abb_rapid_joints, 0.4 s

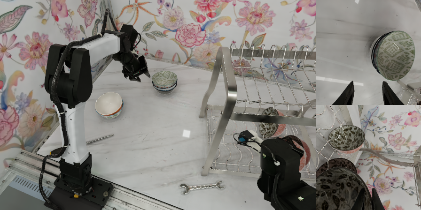R joints 40 46 21 -2 56 -68, 273 -264 195, 91 -32 -26, 25 -7 97, 12. L joints 2 115 96 -51 17 -32, 465 269 126, 34 -29 -90, 43 -80 42, 44. Camera -130 -29 717, 60 24 -76, 34 -94 -2
T_ROB_R: MoveAbsJ [39.5,45.5,21.3,-2.4,55.7,-68.5], vmax, fine, tool0;
T_ROB_R: g_MoveTo 11.6;
T_ROB_L: MoveAbsJ [2.1,114.5,95.7,-50.7,17.4,-32.3], vmax, fine, tool0;
T_ROB_L: g_MoveTo 43.6;

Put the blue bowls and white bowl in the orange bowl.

T_ROB_R: MoveAbsJ [33.7,56.8,20.1,15.9,45.1,-76.0], vmax, fine, tool0;
T_ROB_R: g_MoveTo 0.0;
T_ROB_L: MoveAbsJ [1.2,114.9,96.8,-51.5,16.7,-34.4], vmax, fine, tool0;
T_ROB_L: g_MoveTo 43.8;
